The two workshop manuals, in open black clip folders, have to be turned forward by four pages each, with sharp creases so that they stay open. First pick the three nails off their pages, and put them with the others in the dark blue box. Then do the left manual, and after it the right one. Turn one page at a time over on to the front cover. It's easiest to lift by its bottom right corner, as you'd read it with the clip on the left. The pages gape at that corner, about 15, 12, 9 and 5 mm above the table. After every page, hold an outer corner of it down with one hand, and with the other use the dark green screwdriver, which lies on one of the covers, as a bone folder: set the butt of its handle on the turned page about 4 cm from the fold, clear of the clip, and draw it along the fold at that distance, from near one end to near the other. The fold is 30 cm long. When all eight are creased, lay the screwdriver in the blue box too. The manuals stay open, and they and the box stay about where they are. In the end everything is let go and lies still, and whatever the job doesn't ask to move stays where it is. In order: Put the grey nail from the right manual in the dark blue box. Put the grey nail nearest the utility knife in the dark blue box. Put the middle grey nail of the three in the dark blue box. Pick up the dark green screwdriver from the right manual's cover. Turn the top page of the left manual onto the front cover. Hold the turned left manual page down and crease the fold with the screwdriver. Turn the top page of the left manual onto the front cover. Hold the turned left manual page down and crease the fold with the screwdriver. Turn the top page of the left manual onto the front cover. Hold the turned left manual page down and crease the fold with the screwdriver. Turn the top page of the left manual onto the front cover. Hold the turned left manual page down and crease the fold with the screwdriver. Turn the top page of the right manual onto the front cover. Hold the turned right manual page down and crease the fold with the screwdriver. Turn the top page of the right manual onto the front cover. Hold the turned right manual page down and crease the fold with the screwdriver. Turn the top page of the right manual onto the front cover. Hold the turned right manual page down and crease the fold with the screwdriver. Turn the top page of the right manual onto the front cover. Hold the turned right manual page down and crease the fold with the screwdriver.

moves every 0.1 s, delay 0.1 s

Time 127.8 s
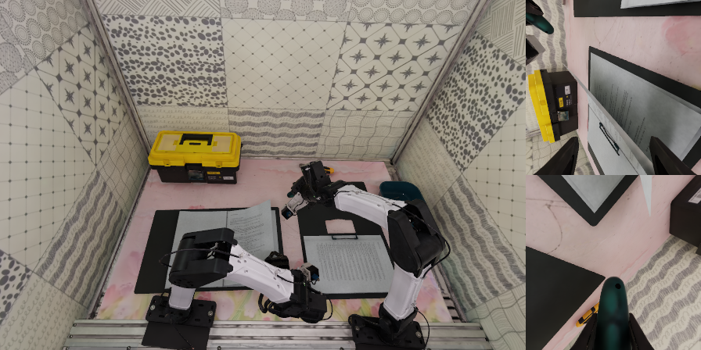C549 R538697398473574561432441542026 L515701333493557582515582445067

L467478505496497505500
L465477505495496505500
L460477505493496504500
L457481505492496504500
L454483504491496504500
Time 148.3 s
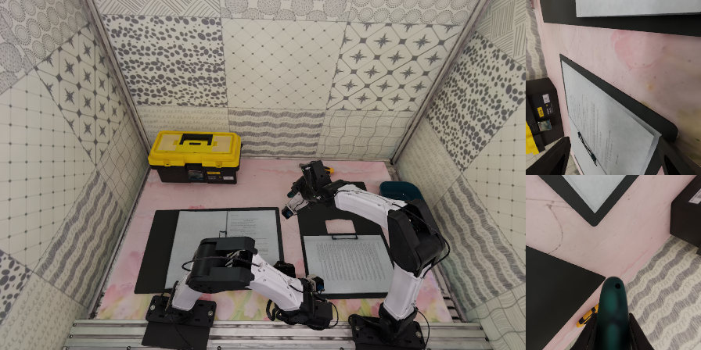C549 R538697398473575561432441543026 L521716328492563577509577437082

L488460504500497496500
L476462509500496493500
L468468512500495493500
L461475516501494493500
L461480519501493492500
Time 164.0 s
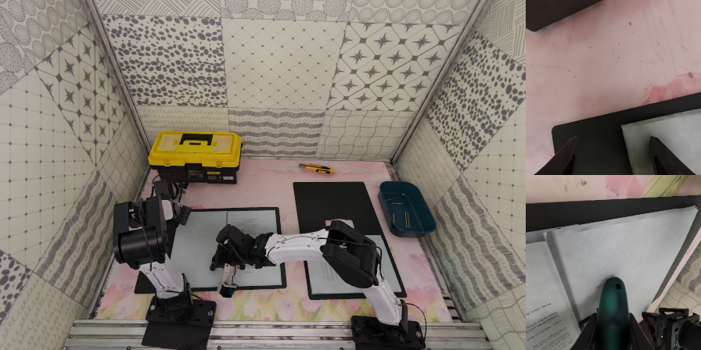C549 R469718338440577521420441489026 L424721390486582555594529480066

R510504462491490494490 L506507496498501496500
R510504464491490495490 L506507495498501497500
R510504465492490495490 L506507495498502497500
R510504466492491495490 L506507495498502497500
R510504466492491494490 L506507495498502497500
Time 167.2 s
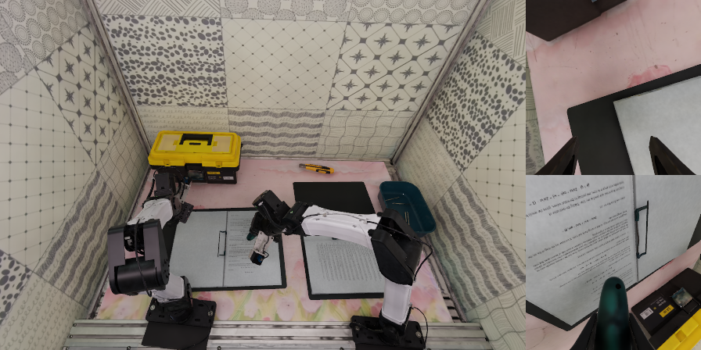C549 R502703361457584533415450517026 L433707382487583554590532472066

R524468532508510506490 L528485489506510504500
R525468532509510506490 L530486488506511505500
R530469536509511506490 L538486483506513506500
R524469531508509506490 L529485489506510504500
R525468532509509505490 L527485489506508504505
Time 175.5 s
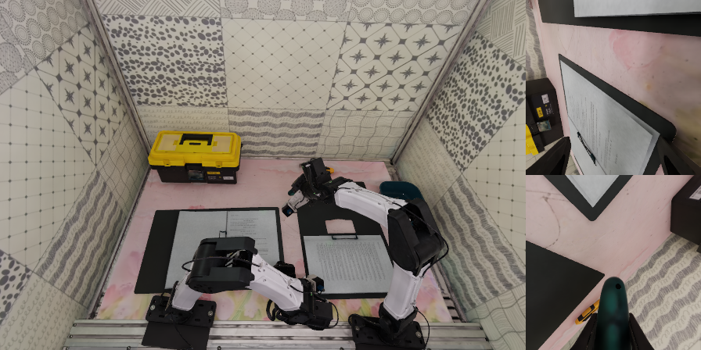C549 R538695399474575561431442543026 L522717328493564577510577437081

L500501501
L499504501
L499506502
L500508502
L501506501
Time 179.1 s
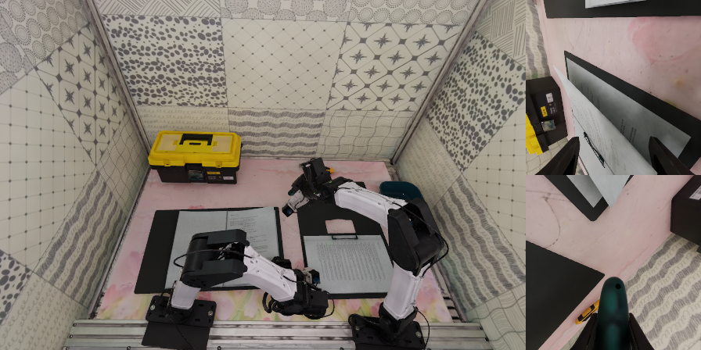C549 R538695399474575561431442543026 L519715333492563577510577437065

hold
L497493501
L493486502
L487476504500499499500
L482470506500498500500
L474467505500497502500
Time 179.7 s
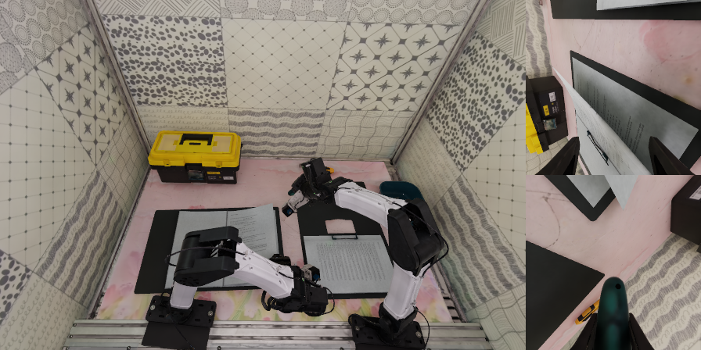C549 R538695399474575561431442543026 L518708334494564577514577437065

L469467504500497504500
L470472502500497505500
L466473502499496504500
L463474502498495504500
L460473501497495503500
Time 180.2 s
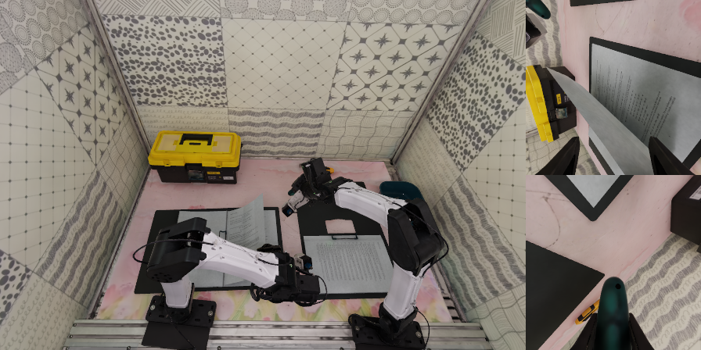C549 R538695399474575561431442543026 L507693336491564577515577438065

L456476501495495502500
L453482500493495502500
L451487500492495502500
L460495498492496504500
L461500500491496503500
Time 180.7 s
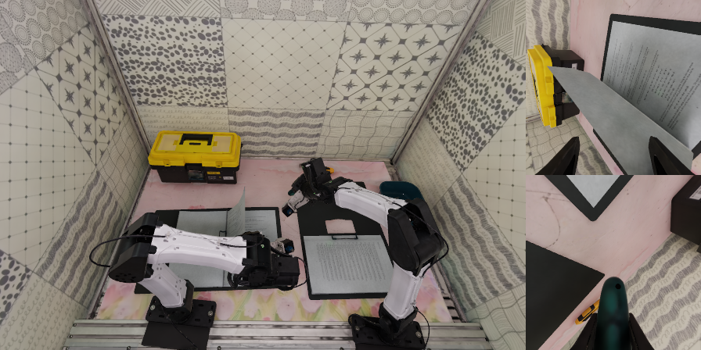C549 R538695399474575561431442543026 L494682338490566574523574437065

L460504503490495502500
L454505506489494500500
L466505503490497500500
L470508504490498499500
L470512507489498498500
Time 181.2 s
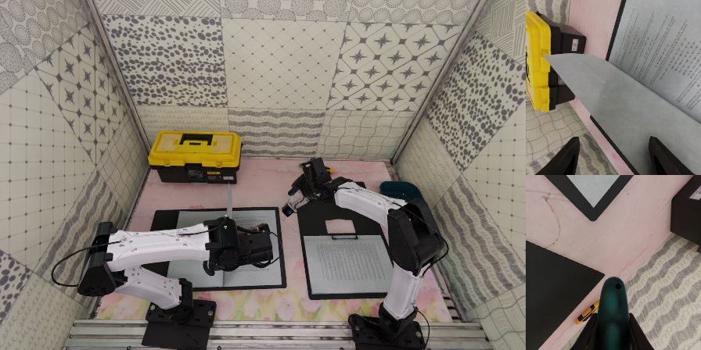C549 R538695399474575561431442543026 L478679342487572569533568435065

L465513512489496495500
L478511508491499494500
L484513510493500493500
L487517515494499492500
L480519520495495490500
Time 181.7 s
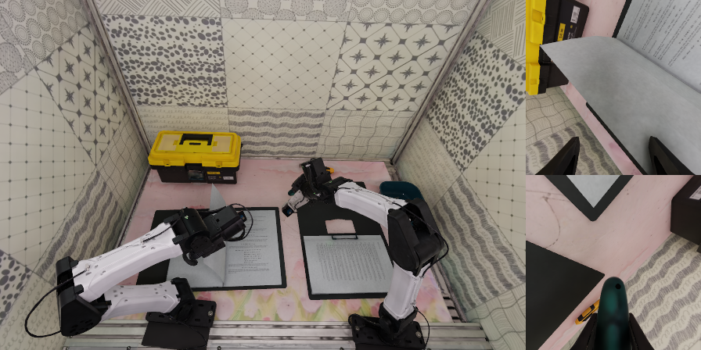C549 R538695399474575561431442543026 L461681348481577561546562436065

L481516523497495487500
L485514526498497485500
L488514530499498485500
L490516533501498484500
L491518536503498484500
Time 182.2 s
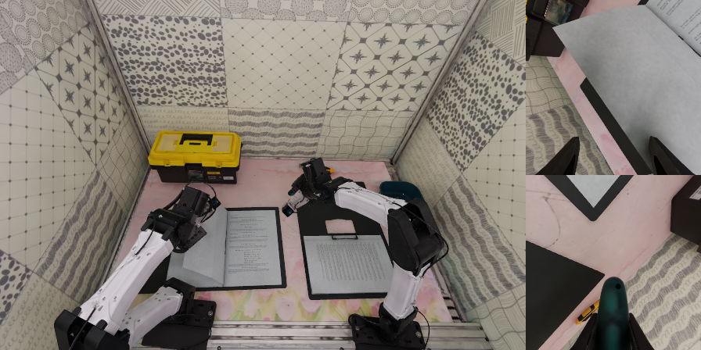C549 R538695399474575561431442543026 L445684355478581554566553447065

L492519537504498484500
L493522540505497484500
L493522543508496484500
L494522542509495485500
R485503498500499500490 L492520543510494485500
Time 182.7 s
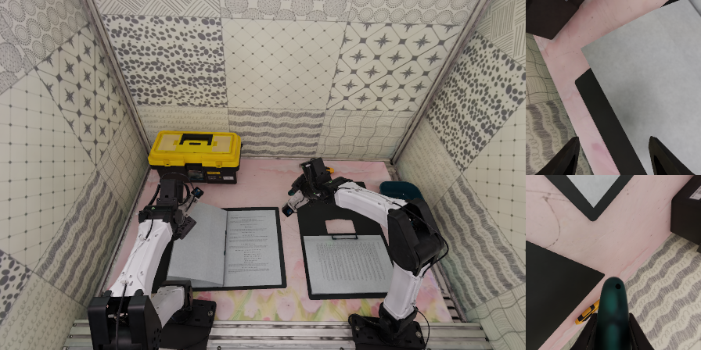C549 R538695399474575561431442543026 L435694364481585549580542459065

R470506496499497501490 L491519543510493485500
R458508495499497501490 L489520543510491485500
R463503495500497502490 L496514534510495488500
R464500495500498502490 L497514535510495489500
R464499497500499502490 L496515537510494489500
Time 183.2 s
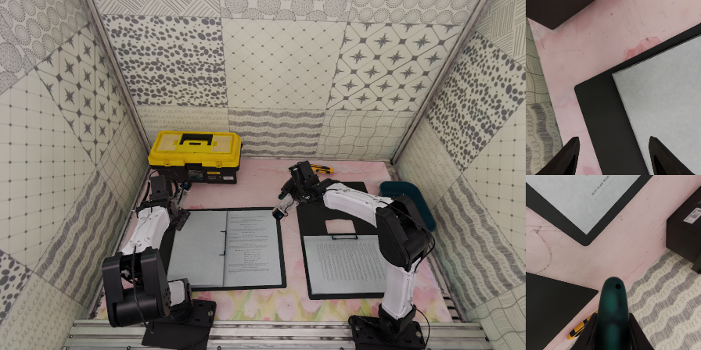C549 R527700397471577558428443540026 L428701374483585551589536471065

R457500498500499503490 L492520541508492488500
R466502496 L496513534508494490500
R465504493 L499507539510498492500
R464504494499500501490 L501503546511500494500
R457503496499499502490 L500508553510501495500
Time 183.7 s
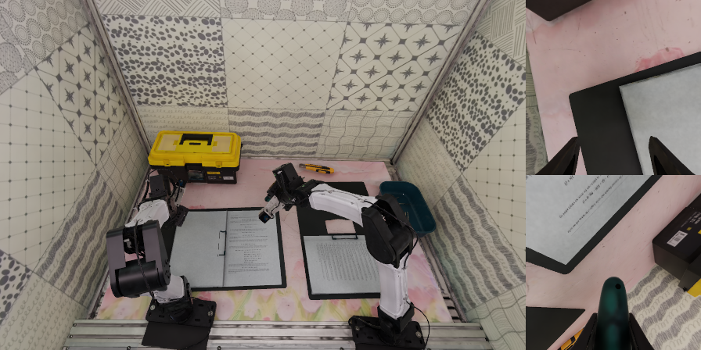C549 R514701397469576557428442538026 L424709382484586549593530479065

R466503494 L502506542509501495500
R467505493 L505505530509502496500
R466505493498499501490 L507504520508502496500
R458505495 L508509517507503496500
R466504493499499502490 L509511513505503496500
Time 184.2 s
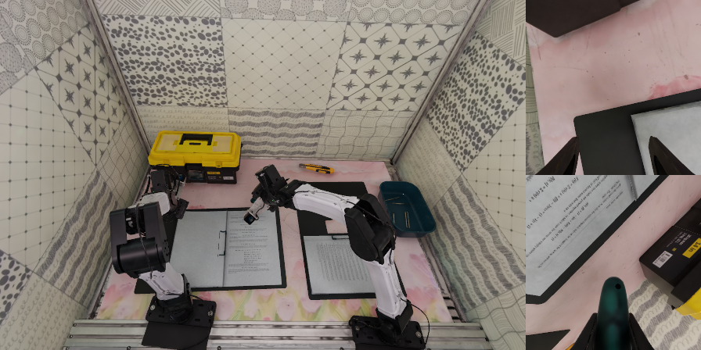C549 R499703396465576555428441536026 L422712390483584552593531481065

R466505491498499501490 L510513510505503495500
R465506491498499501490 L511514508504503495500
R457505494498498502490 L511517507504503495500
R468505492 L511515507503503495500
R468508489498498500490 L511514506503503495500
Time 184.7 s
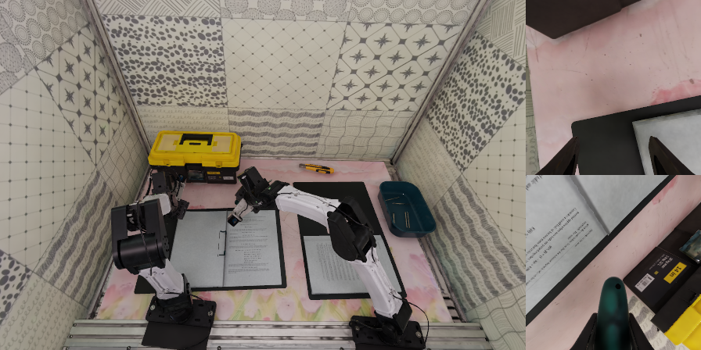C549 R484706394462576553427440533026 L422715391483583553593531481065

R466510489497498500490 L511512506504503495500
R459509491498498501490 L511513505504503495500
R462517490 L511515504503503495500
R472523489 L511514505503503495500
R481525491497500499490 L510513505503503495500
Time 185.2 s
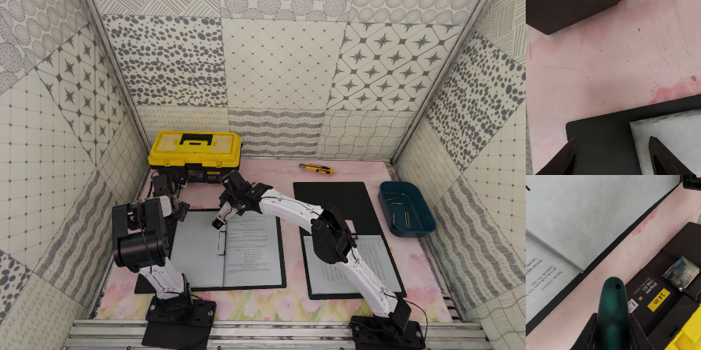C549 R471710393458576550427439531026 L422717390483583553593531481065

R487521494 L510512505503503495500
R491516496 L510513505503503495500
R492511496 L510513504503503495500
R493508495 L510514504503503495500
R493507495 L510512504503503495500
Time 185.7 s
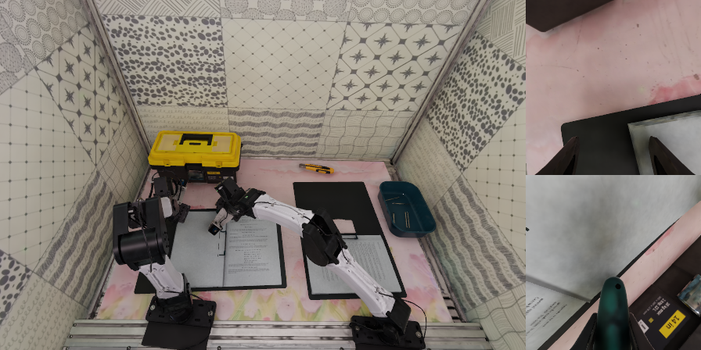C549 R469717392460578549426441532026 L423720390483583553593531481065

R493509494 L510511503502503495500
R494513493 L510511502502503495500
R495515492 L510512501501503495500
R495514492 L510512500500503495500
R496514493 L510511501501503495500
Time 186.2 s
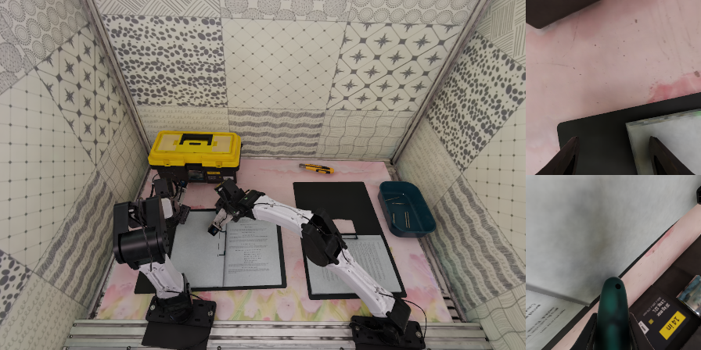C549 R468718392459577550426440532026 L423720390484583553593530481065

R496514493 L510511501501503495500
R496514492 L510511501501503495500
R496514492 L510511501501503495500
R497514492 L510511501501503495500
R496514492 L510510501500503495500
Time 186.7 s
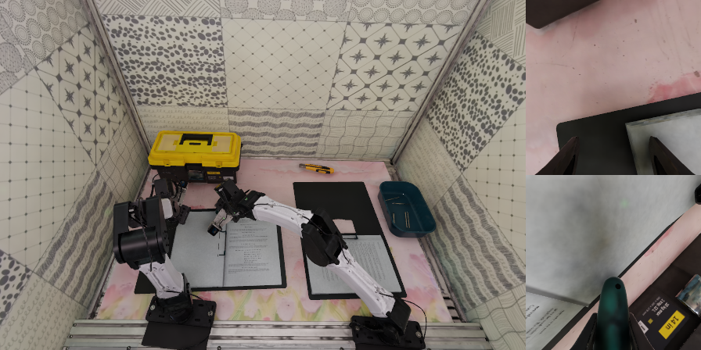C549 R468718392459576550427440532026 L423720390484583553594530481065

R497514492 L510510501500502496500
R497514492 L509509500500502496500
R497514492 L508509500500502496500
R497514482497498498490 L508509497500502496500
R497514472495496497490 L509509494500502497500
R497514462494494495490 L510509494499502497500
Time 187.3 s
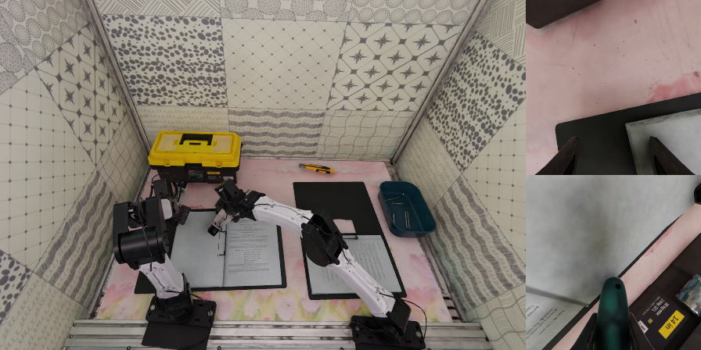C549 R468718392459576551427439531026 L423721390485583554594529482065

R498515453491492494490 L509509495499502497500
R497516444489489492490 L509510495498502497500
R497517437487487491490 L509510495498502497500
R498517434487485491490 L509510495498502497500
R500518432487484491490 L508509495498502497500
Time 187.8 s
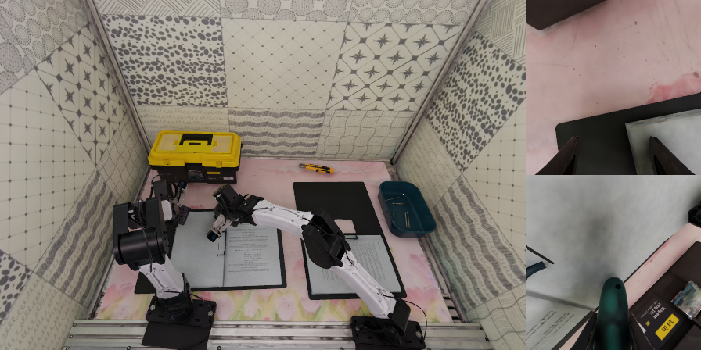C549 R467718385458577549425441529026 L423721390485582555594530482065

R502517432488482492490 L508510495497502497500
R502517431488481493490 L509510494497502497500
R503517432489480494490 L509510494497502497500
R503517433490480494490 L508510494497502497500
R503516433490480494490 L508510495497502497500
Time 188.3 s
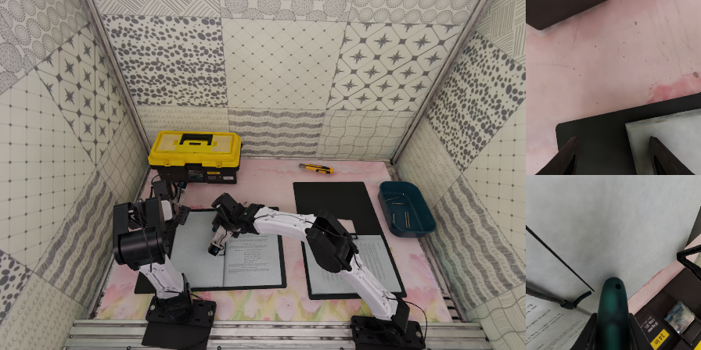C549 R467718371453579541420443519026 L423720390485582555594530482065

R503516433491479494490 L508510495497502497500
R504516432490479494490 L508510495497502497500
R505516431490479494490 L508509495497502497500
R505516431490479494490 L508509494497502497500
R506515431491479494490 L508510494497502497500
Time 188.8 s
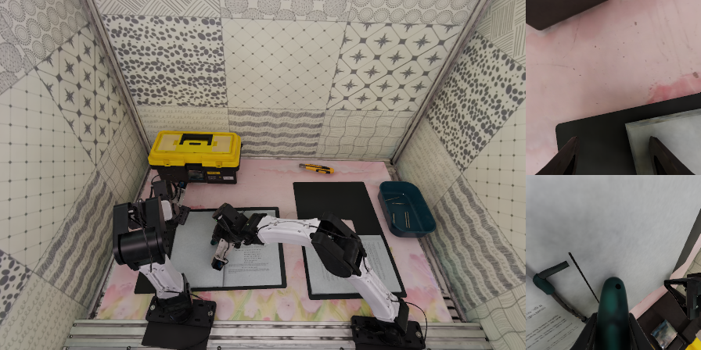C549 R467718359448579532418443507026 L423720390485582555594530482065

R506515431491480495490 L508510495497502497500
R507515432490480496490 L508509495497502497500
R507515432490480497490 L508509494497502497500
R508515433490480497490 L508509494497502497500
R508515433490481496490 L508509494497502497500
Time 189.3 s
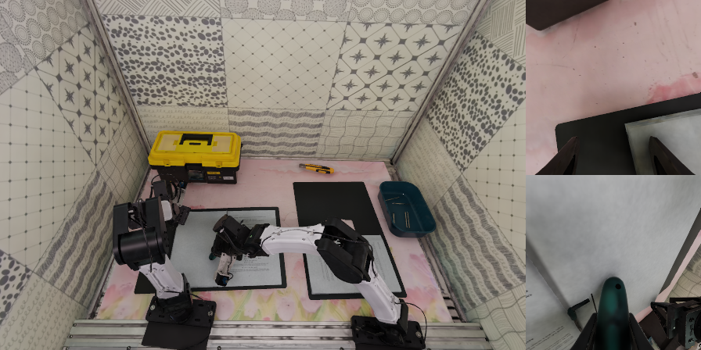C549 R467718345442578524419441495026 L423721390485582555594530482065

R508514434490482496490 L507509495497502497500
R509514437490485495490 L507509494497502497500
R509514440491487495490 L507509495497502497500
R509499452492490495490 L507509495497502497500
R510484463493492495490 L507509494497502497500
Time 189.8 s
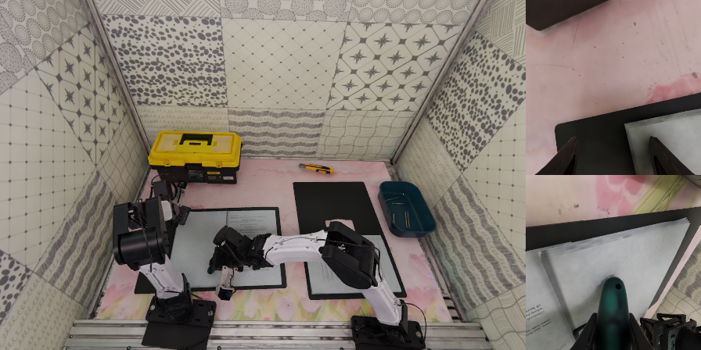C549 R467718334440578517420441487026 L423721390485582556594529482065

R510472473494494496490 L507509494497501497500
R508458484496497498490 L507509494497501497500
R503445494 L507509494497502497500
R499438498500500503490 L507509494497502497500
R512445502501506503490 L507509495497501497500
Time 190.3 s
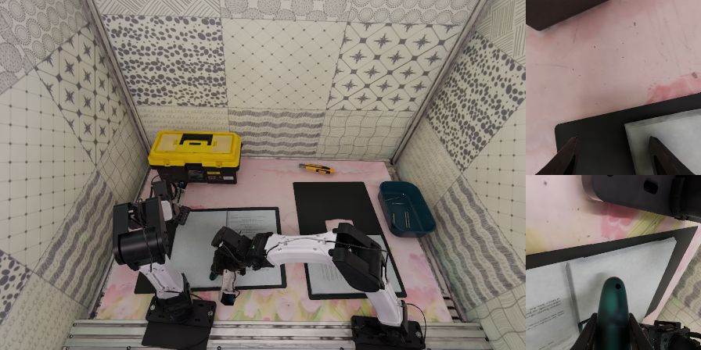C549 R469709330443581512418444487026 L423721390485582556594529482065

R527456505500512501490 L507509494497501497500
R541471508500518500490 L507509494497502497500
R548484510499522499490 L507509495497502497500
R541492510499520499490 L507509494497501497500
R539492513500521500490 L507509495497501497500
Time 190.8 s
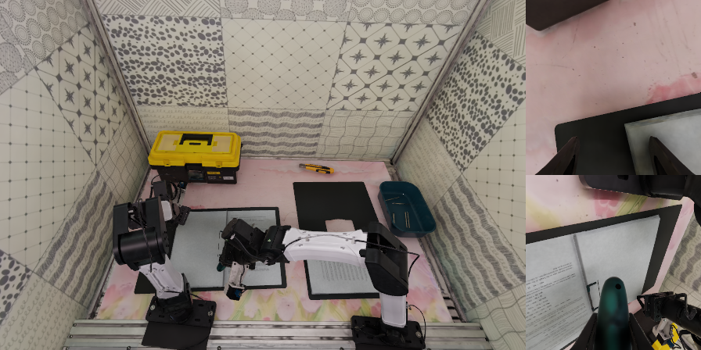C549 R481699332446581522417445500026 L423721390485582556594529482065

R540490514500523501490 L507509495497501497500
R535489512501520502490 L507509494497502497500
R536485514501522503490 L507509494497501497500
R539486515501523502490 L507509494497501497500
R536490513501520502490 L507509494497501497500
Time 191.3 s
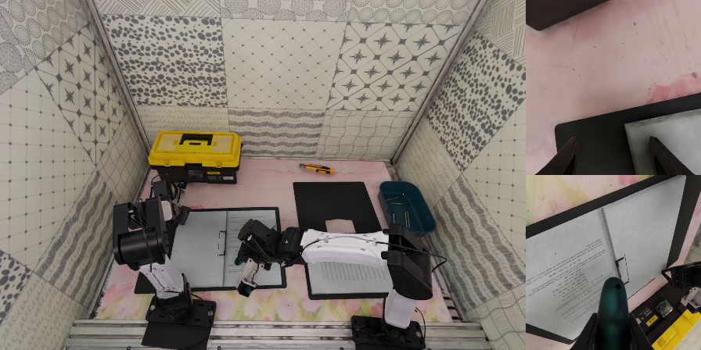C549 R494698336454582534418446519026 L423721390485582556594529482065

R537491512501520501490 L507494494497502498500
R538492511501520501490 L507479494498502498500
R539493511501520501490 L507467495499502498500
R544492512501522501490 L511455496500501497500
R547491514501524501490 L513446501503501497500
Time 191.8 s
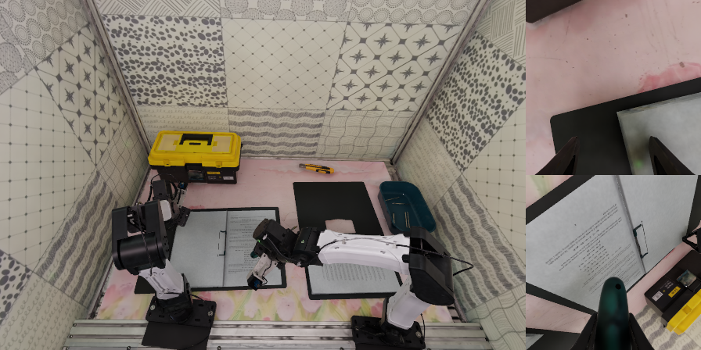C549 R507696340462581544424445536026 L425717386488585552594526479065

R541493511501521500490 L513452502503500497500
R539494510501520500490 L524467496500500494500
R538496509501519500490 L534480490497499491500
R541497509500520499490 L542485487496499489500
R533496507501516500490 L530483493499498491500
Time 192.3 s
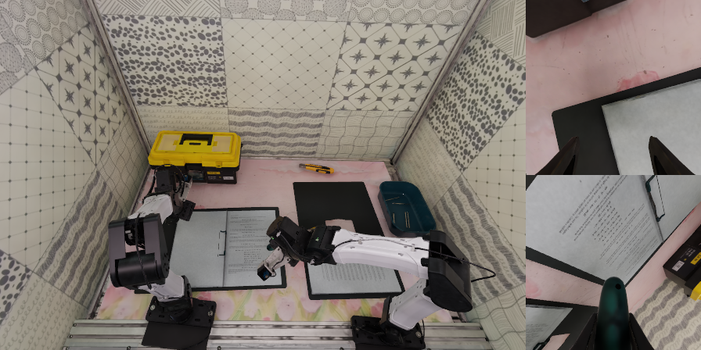C549 R521695344474581552434446552026 L436709383496588548595518476065

R532495507501516500490 L529481494500497491500
R535496506501516500490 L532481494499496490500
R540496508501519499490 L541480493499497489500
R533496506501515499490 L532479497501497490500
R533496506501515499490 L531480496501496490506
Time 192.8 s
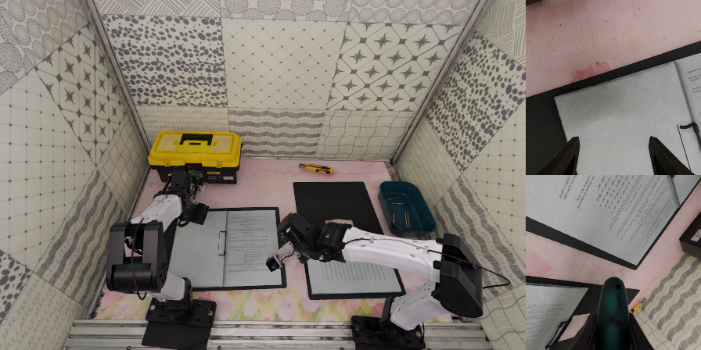C549 R531694348484581556445445563026 L450709378506591541597504475065

R535497506501516499490 L534480495500496489506
R541497507501519499490 L542479494499497488500
R534496505502515499490 L533479497501497490500
R534497504502515499490 L532480497501496489500
R535497505501516499490 L534480496500495489500
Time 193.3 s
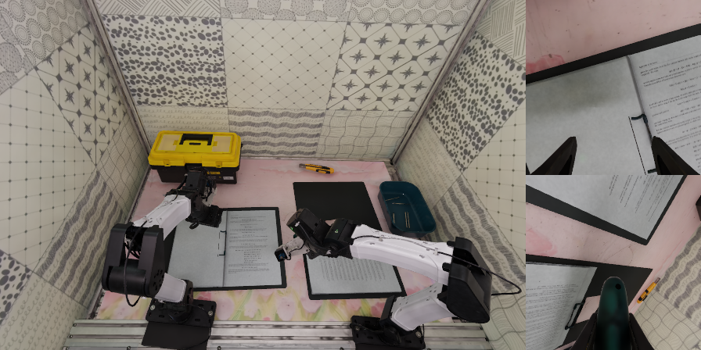C549 R541693351493581558456445571026 L462708373516593534597492477071

R540497507501518498490 L542480493499496487500
R533497505501515498490 L533481497500497489500
R533497503502515498490 L533480497500496489500
R536497503501516499490 L536479497500496488500
R541497505502518498490 L545479494500497486500
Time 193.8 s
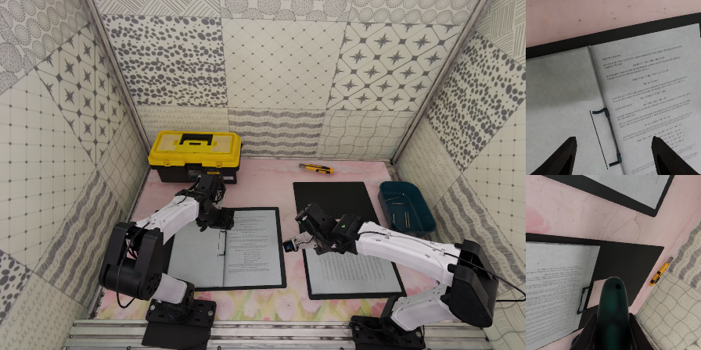C549 R552693354504581558469446578026 L476707368526592528596479479071

R534496503502515498490 L535480498501497488500
R533497502501514498490 L535480499501496488506
R535498503501515498490 L538480499500495487506
R541497505501518498490 L547480497500496485500
R532497502502514498490 L537481500501497487500
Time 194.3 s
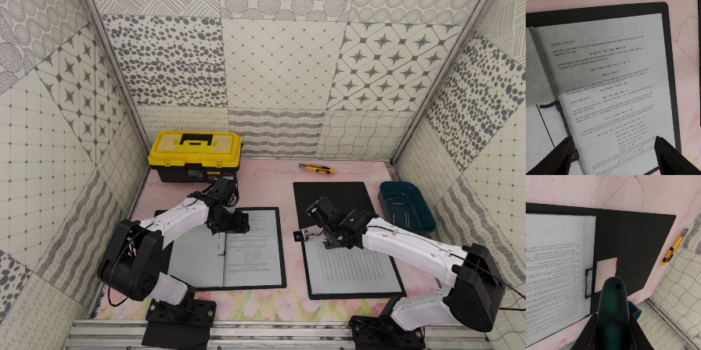C549 R564692358516581556485446583026 L490706361537590521593467482076

R532497501501514498490 L538482501500496487500
R533496501501515498490 L540483500499496487500
R540496503501518498490 L548484496498497485500
R531495502502514498490 L539483500500497487500
R530494502502514498490 L540482501500496486500
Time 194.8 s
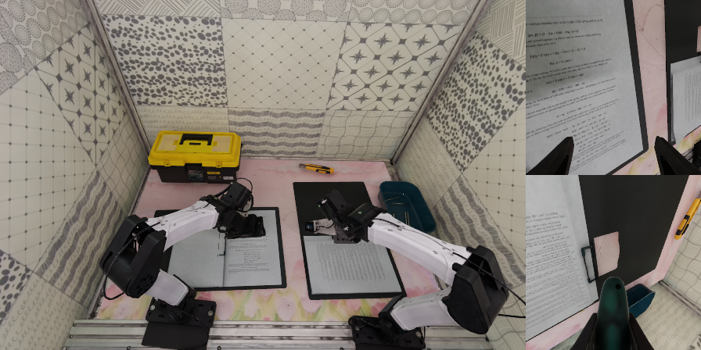C549 R575692360526581552499446584026 L503705356547587516588455486076

R531494503502514498490 L543482500499496486500
R538493505502517498490 L550483496498497484500
R530493504502514498490 L540483500499497487500
R528492504502513497490 L541481501499497485505
R528491506502514498490 L544480500499497485505
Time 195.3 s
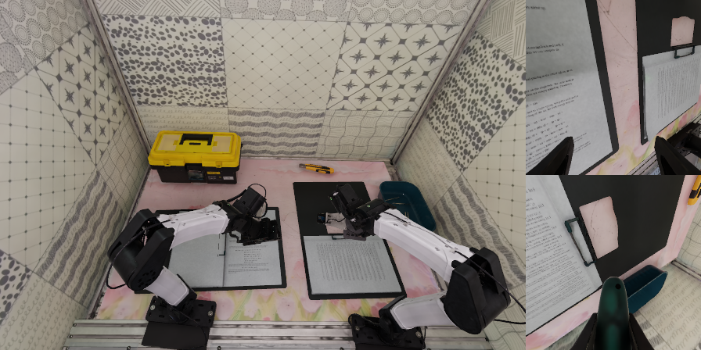C549 R586692362536581546514446583026 L517705352557581511582443492079

R534491508502517497490 L552480496498498483500
R528493506502514497490 L543480499500498485500
R527493504502514497490 L545477501500497484500
R529493504502514497490 L548476501500496483500
R535492506502517497490 L554477496498497482500
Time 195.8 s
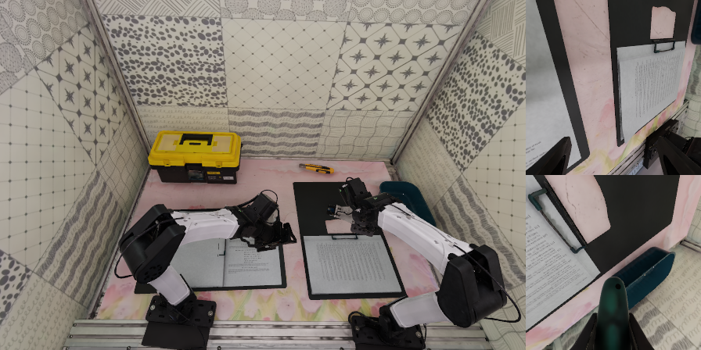C549 R596691365543581540527446580026 L529705347565576507576435497081

R528493504502514497490 L545477499499497484500
R531494504501511497490 L542475497499497483500
R537494504501510497490 L541474493499496482500
R541494505501509497490 L542476487499497482500
R542495507501505498490 L530483479499497485500
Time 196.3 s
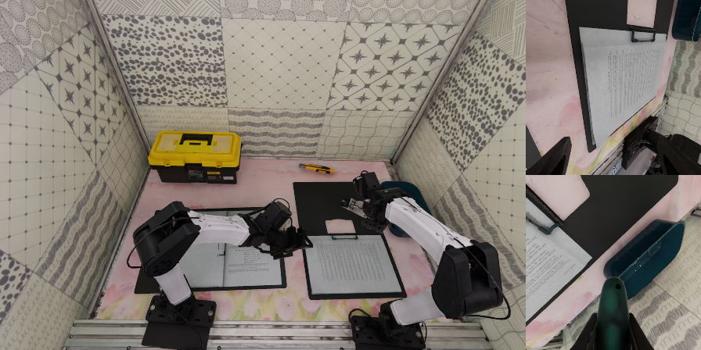C549 R610691366551580532540445573026 L543704341575566503566425502081

R540496508 L517489475499495488500
R542497508 L508492472499494490500
R529498507501496499490 L507485482501493491500
R527500506501495499490 L506478483503493489500
R529502505500495500490 L505476481503492487500
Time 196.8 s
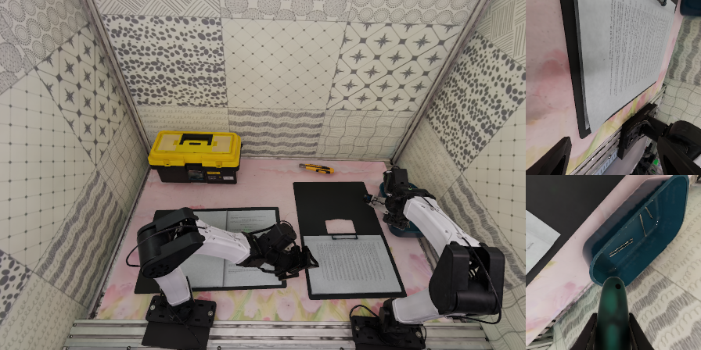C549 R626690368553579530542444571026 L544708327577564500564424507081

R537503505500496500490 L501482472502492488500
R530502504501496499490 L503483481502493489500
R528504506500495499490 L510484492503493490500
R530505507500495500490 L516484500503493490500
R536505507500496500490 L518488499503494490500
